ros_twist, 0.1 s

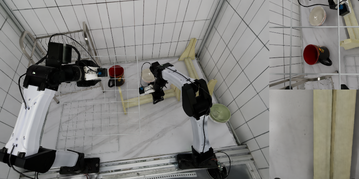R 370 -107 54, -12 25 -96, 98 20 -7, 79. L 318 161 370, 54 -51 -67, -78 1 -63, 52. Camera -100 0 864, 55 0 -83, -4 -100 -3

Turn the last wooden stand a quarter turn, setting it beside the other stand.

right_twist: {linear: {x: 0.001, y: 0.001, z: -0.010}, angular: {x: 0.00, y: 0.00, z: 0.00}}
right_gripper: {position: 0.080}
left_twist: {linear: {x: 0.000, y: 0.000, z: 0.000}, angular: {x: 0.00, y: 0.00, z: 0.00}}
left_gripper: {position: 0.012}
